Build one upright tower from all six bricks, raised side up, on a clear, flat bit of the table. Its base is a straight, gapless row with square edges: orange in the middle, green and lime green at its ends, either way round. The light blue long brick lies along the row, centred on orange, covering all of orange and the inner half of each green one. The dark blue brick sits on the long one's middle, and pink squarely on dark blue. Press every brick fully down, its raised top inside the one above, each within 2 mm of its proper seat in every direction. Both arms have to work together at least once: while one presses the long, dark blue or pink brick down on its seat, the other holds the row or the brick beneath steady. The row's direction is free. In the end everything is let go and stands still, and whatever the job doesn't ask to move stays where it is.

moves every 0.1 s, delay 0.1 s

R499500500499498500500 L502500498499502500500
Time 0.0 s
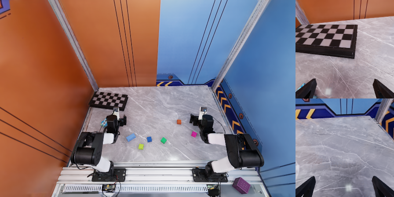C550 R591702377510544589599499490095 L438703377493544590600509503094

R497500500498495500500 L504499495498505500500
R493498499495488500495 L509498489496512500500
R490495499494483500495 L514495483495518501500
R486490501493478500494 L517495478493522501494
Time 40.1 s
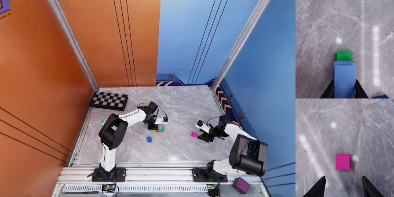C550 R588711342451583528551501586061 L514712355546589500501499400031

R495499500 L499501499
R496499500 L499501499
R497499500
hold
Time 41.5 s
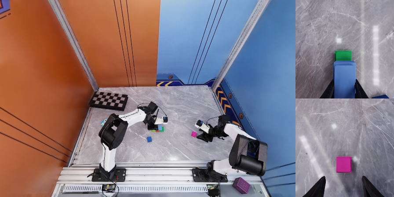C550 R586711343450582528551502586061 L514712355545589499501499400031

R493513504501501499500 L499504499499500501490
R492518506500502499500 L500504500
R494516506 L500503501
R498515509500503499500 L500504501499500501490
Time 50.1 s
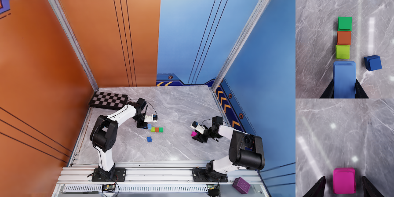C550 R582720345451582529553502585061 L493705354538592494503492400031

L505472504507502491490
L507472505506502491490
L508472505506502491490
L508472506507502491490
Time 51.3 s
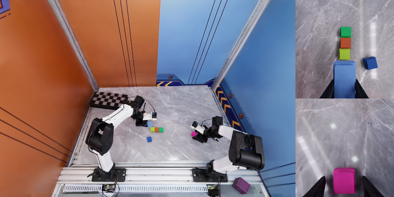C550 R582720345451582529553502585061 L494698355546589499501498400031

L500502501
L500502500
L500503500
L499503500
L499503500
L499503500
L500503500
L499503500
R500500500500500500460 L501506498
R500500500500500500460 L503510496499502501490
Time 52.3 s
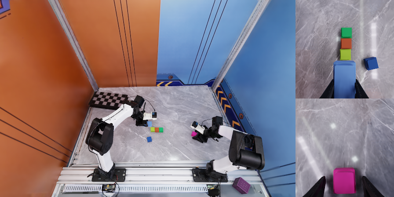C550 R582720345451582529553502585044 L495698355546589499501498400031

R500500500500500500475 L509518493499504501490
R500500500500500500489 L514527490499505501490
R500500500500500500489 L521532489499505501490
R500500500500500500489 L526531491499504501490
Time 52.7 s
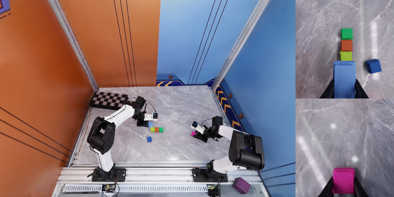C550 R582720345451582529553502585030 L497702355546589498498499400031

R500494500 L526524496
R500488500 L523519499
R499475501500499500490 L516513501
R498463503501498499490 L511508502
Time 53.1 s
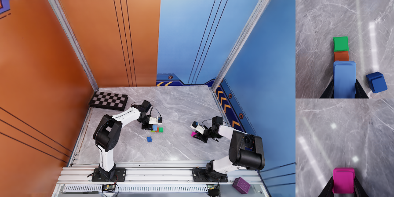C550 R581719344450582527553503585030 L505709353546589495494497400031

R491461507503492499490 L506504502
R483467505502486499490 L504501502
R473479501500480500490 L503501501
R468485500499476500490 L503502500
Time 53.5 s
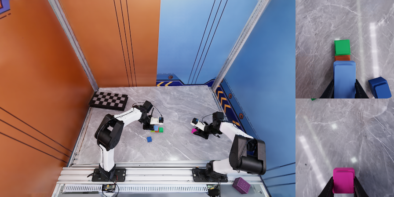C550 R579709347449582526546501589030 L506710354546589496495498400031

R467490500499475500490 L502502499
R470491501499477500490 L502503498
R477491501500481500490 L501502499
R482491501501484500490
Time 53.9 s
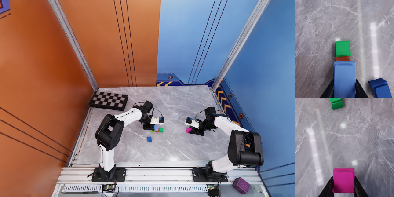C550 R568707347444582510522502598030 L507710353545589496495498400031

R485492501501486500490
R486493500501488500490
R487494501500489501490
R488494501500490501490
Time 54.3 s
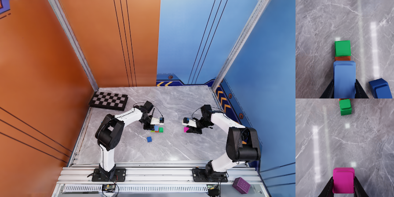C550 R565706347444582505511502599030 L507711354545589496495498400031

R491494501500492501490
R491494501501493500490
R490493501501492500490
R491494501501493500490
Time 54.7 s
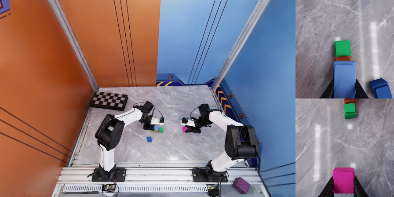C550 R562706348443582501504502600030 L507711354545589496495498400031

R494495501500495500490
R497496500500497500490
R497496500
R497495501
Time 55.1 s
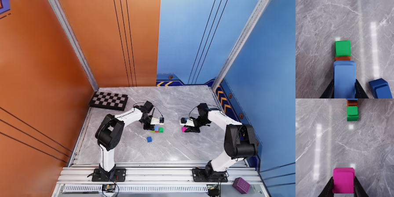C550 R561705348443582499501502600030 L507711354545589496495498400031

R498495501
R498496501
hold
hold
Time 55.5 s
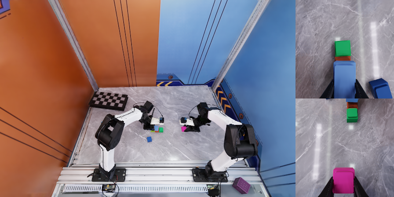C550 R561704348443582499500501600030 L507711354545589496495498400031

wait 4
L502501498
L503501497499500500490
L507502496498501501490
L509503495497501501490
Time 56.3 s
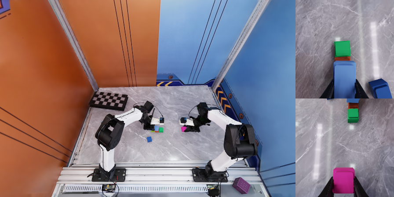C550 R560704348443582498499502600030 L508711353545589496495498400031

L508503495497501501490
L505503496
L504503497
L505503500499499501490
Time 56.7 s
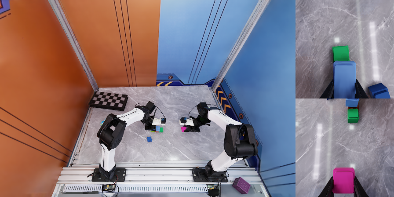C550 R560704348443582498499502600030 L510711353544589495494497400031

L506503500500499501490
L505502501
L505502503502499501490
L503501504
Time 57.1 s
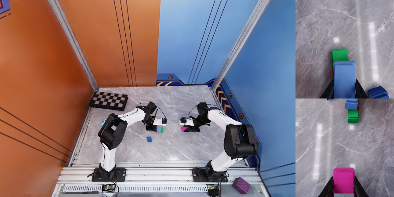C550 R560704348443582498499502600030 L511712353544590494494497400031

L502501503
L501501502
L501501502
L500501502
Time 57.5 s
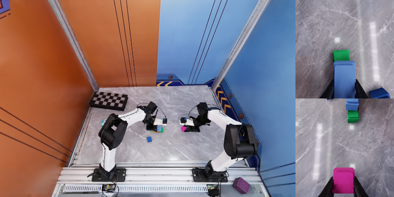C550 R560704348443582498499502600030 L512712353544590495494498400031

L501501502
L501501502
hold
hold
hold
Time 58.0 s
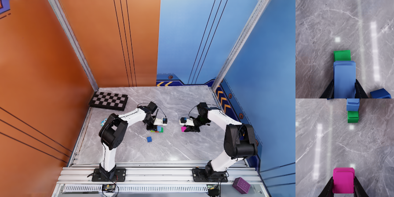C550 R560704348443582498499502600030 L512712353543590496495498400031

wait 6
L499501499
L499502499
L499504499499500500490
L498507498498500501490
L498509497
L498508498
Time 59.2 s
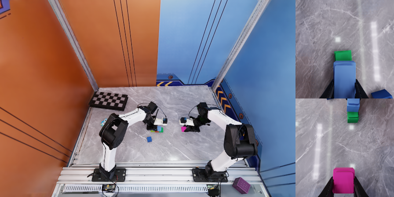C550 R560704348443582498499502600030 L512713354543590496495498400031

L498508498498500501490
L498508498497500502490
L498509498497500502490
L498510498497500502490
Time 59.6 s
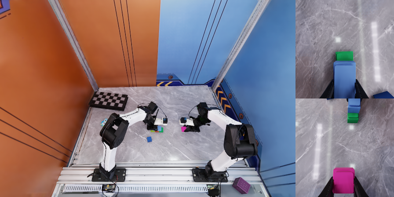C550 R560704348443582498499502600030 L513713355544590496495499400031

L495511495496500503490
L493513493495500504490
L491515491495500505490
L488517489494499506490
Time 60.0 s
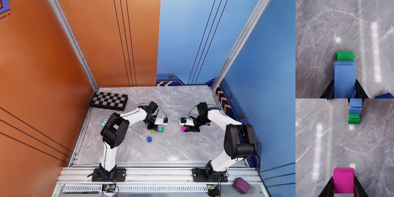C550 R560704348443582498499502600030 L513713355544590496495499400031

L488518489494499506490
L487519488494499506490
L487519488494499506490
L487519488494499506490
L487519488494499506490
L487519488494499506490
L487519488494499506490
L487519488494499506490
L487519488494499506490
L487519488494499506490
L487519488494499506490
L487519488494499506490
L487519488494499506490
L487519488494499506490
L487519488494499506490
L487519488494499506490
L500500500500500500490
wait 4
L499502499
L498504498499500501490
L496505498499500502490
L495507497498500503490
L494509496498500504490
L493511495497500504490
L491513494497499505490
L491515494496499506490
L490516493496499506490
L490515493496499506490
L490515493496500506490
L490515493496500506490
L491515493496500506490
L491515493496500505490
L491515494496500505490
L491515494496500505490
L491515494496500506490
L491515494496499506490
L491515494497499505490
L491515494497500505490
L491515493496500505490
L490515493496500506490
L490515493496500506490
L490515493496500506490
L491515493496500505490
L491515493496499505490
L490516493496499506490
L489517492496499507490
L488519491495499507490
L487519491495499508490
L487520491495499508490
L487520492495499508490
L487520492495499508490
L487520492495499508490
L487520492495499508490
L487520492495499508490
L487520492495499508490
L487520492495499508490
L487520492495499508490
L487520492495499508490
L487520492495499508490
L487520492495499508490
L487520492495499508490
L487520492495499508490
L487520492495499508490
L487520492495499508490
L500500500500500500490
hold
hold
L498501499
L498499499
L498497499
L498489499
L498482499
L498472500
